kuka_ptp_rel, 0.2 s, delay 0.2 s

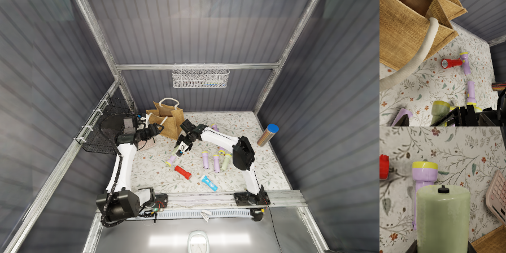R joints 48 123 107 -46 -28 -100, 284 141 137, -9 63 -77, 43 72 54, 35. L joints 7 69 68 -41 38 -23, 336 246 279, 65 -53 -54, -5 -75 66, 61. Camera -133 62 875, 63 0 -77, -2 -100 -1

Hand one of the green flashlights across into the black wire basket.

R: PTP_REL {A1 -0.92, A2 0.75, A3 -0.73, A4 7.54, A5 -3.15, A6 0.60}
R: GRIP(19.4)
L: PTP_REL {A1 1.63, A2 1.44, A3 0.54, A4 -2.43, A5 0.85, A6 1.22}
L: GRIP(60.9)
